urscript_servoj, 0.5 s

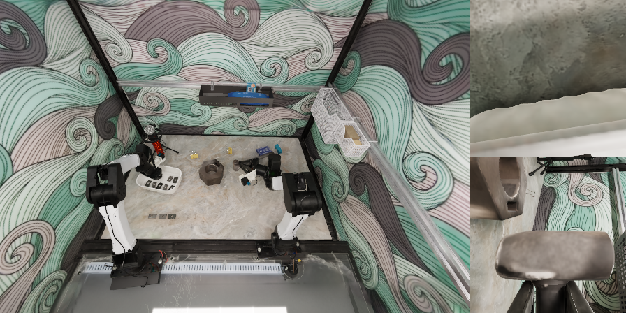R joints -3 97 36 42 -57 -103, 384 -179 155, 55 82 -19, 15 12 98, 20. L joints 2 124 85 -39 7 29, 448 298 16, 22 -13 -97, -47 -88 1, 31. Camera -146 -61 882, 62 -10 -77, -12 -99 3
servoj([-0.0528, 1.7001, 0.6287, 0.7291, -0.9965, -1.8013]) # right
rq_move(201) # right
servoj([0.0276, 2.1562, 1.4885, -0.6808, 0.1288, 0.5102]) # left
rq_move(171) # left

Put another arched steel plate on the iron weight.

rq_move(255) # right
servoj([0.0249, 2.1532, 1.4917, -0.6907, 0.1292, 0.5077]) # left
rq_move(221) # left
